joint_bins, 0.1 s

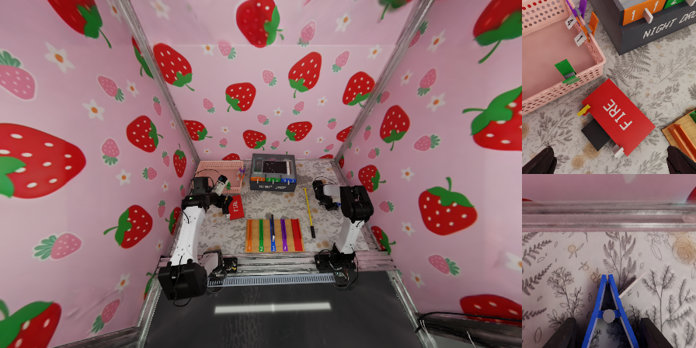R joints 3 116 63 -41 50 94, 322 -420 15, -1 -76 -65, -100 1 0, 55. L joints 6 66 62 -51 22 29, 292 274 209, 56 -31 -76, -50 -87 -1, 94. Camera -119 87 893, 63 -2 -77, -3 -100 0

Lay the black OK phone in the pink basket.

132 127 132 120 128 133 152 128 128 128 128 128 128 255
